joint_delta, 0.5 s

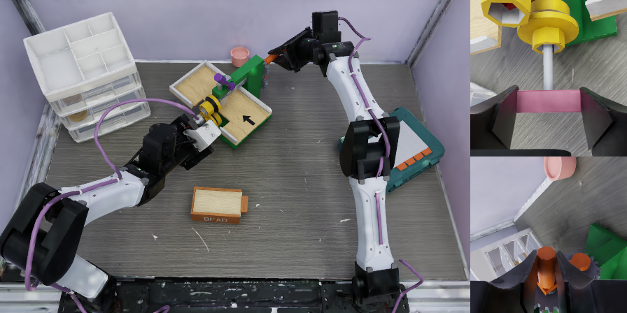R joints 9 144 139 -34 -20 67, 626 -119 171, 67 45 -60, -42 -43 -80, 18. L joints -29 88 40 24 0 34, 386 110 124, 79 -45 -41, -61 -62 -50, 64. Camera -153 4 980, 49 -1 -87, -1 -100 0

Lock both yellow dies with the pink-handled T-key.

R500500500500500500485 L423566418739346729487
